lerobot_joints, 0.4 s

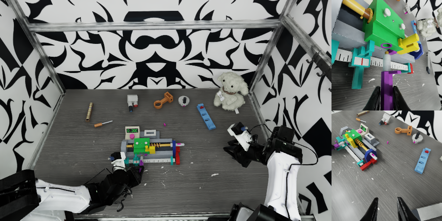R joints -30 61 48 -59 -52 -68, 243 -291 196, 56 58 -59, 73 -69 2, 27. L joints -60 79 14 33 -24 -69, 213 58 66, 72 -48 -50, 1 -72 70, 15. Camera -130 -47 861, 64 -1 -77, -1 -100 0
{"right_j1.pos": -30.5, "right_j2.pos": 61.1, "right_j3.pos": 48.2, "right_j4.pos": -59.0, "right_j5.pos": -51.9, "right_j6.pos": -67.6, "right_grip.pos": 30, "left_j1.pos": -60.0, "left_j2.pos": 78.8, "left_j3.pos": 14.1, "left_j4.pos": 33.1, "left_j5.pos": -23.9, "left_j6.pos": -68.6, "left_grip.pos": 17}

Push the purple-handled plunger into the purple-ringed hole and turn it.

{"right_j1.pos": -30.5, "right_j2.pos": 61.1, "right_j3.pos": 48.2, "right_j4.pos": -59.0, "right_j5.pos": -51.9, "right_j6.pos": -67.6, "right_grip.pos": 30, "left_j1.pos": -58.5, "left_j2.pos": 79.4, "left_j3.pos": 14.3, "left_j4.pos": 33.9, "left_j5.pos": -22.5, "left_j6.pos": -67.9, "left_grip.pos": 0}
